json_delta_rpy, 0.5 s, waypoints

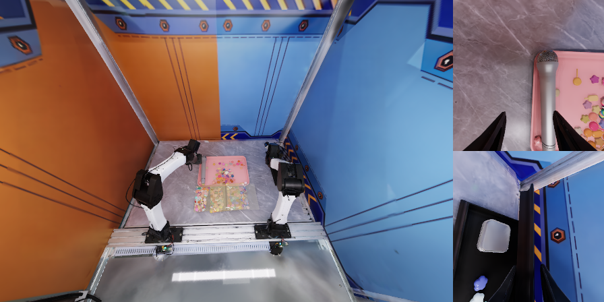R 493 -455 116, 62 -63 -46, 1 -58 81, 27. L 432 165 133, 49 3 -87, 5 -100 -1, 56. Camera -130 -42 892, 65 -2 -76, -3 -100 0

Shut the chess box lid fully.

{"right": {"position": {"x": -2.5, "y": 20.8, "z": -41.8}, "rotation": {"roll": -7.3, "pitch": -1.3, "yaw": -1.3}, "grip": 0.58}, "left": {"rotation": {"roll": 0.0, "pitch": 0.0, "yaw": 0.1}, "grip": 0.62}}
